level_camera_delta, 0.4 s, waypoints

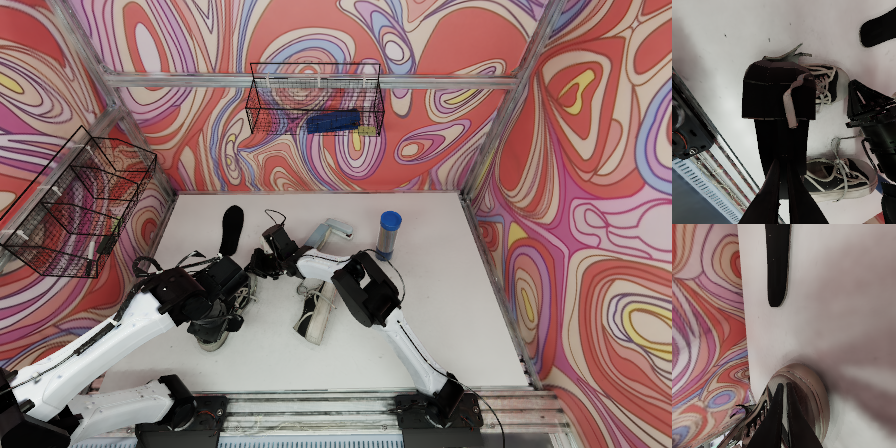R -272 832 494, -83 55 11, 55 83 6, 2. L -268 710 287, -10 96 25, 32 -21 92, 7. Camera 873, 0 78 63, 100 0 0

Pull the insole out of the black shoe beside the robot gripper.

R511526490491500491501 L471513480492494508493
